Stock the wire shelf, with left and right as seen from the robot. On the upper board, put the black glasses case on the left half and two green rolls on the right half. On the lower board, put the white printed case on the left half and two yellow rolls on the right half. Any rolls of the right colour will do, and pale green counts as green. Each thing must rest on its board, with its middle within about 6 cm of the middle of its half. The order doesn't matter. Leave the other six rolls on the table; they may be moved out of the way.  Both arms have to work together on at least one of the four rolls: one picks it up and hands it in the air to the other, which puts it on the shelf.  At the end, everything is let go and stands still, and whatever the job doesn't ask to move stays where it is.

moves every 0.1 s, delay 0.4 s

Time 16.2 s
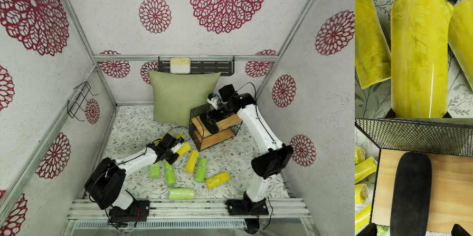C551 R554654380472587541584501555079 L499701347538587532565500424039

R490502468510476514508 L522473479501531495490
R489500467511476515508 L527471482501531494490
R488499467511477516509 L533473487501531494490
R487498466510477516505 L536478489499531495490
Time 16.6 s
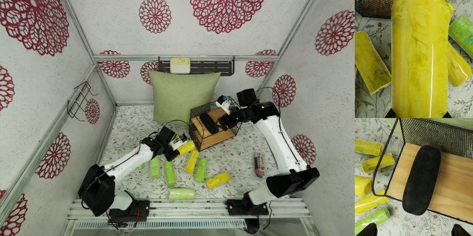C551 R558649366456579542571502570079 L502691343547585523545499410039

R483499467509478517500 L539480492499532495490
R480501467508478518500 L541479494499532495490
R476508469508478519500 L540491496498529494490
R474512472508479520500 L538505495498527495490
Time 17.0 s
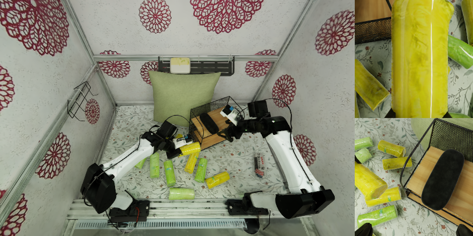C551 R557649355438567540556502583091 L509682342554583512520500402039

R474522479508480520500 L525511491496520496490
R474528485508482519500 L516508489497514497490
R479523492507486515500 L510498489498509496490
R482522496506488513500 L510493491499506495490
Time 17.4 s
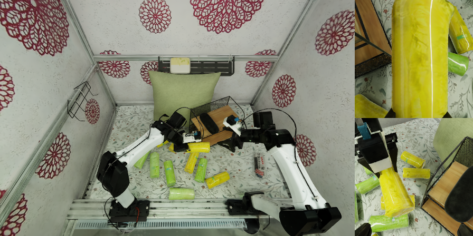C551 R552651344421553532539502592091 L520678345558582498495502400039

R485519499505490511500 L510493492498505495490
R487523498503492510500 L510493492498505495490
R489518498501494507500 L508494494498504496490
R492516498499495506500 L505497496499503497490
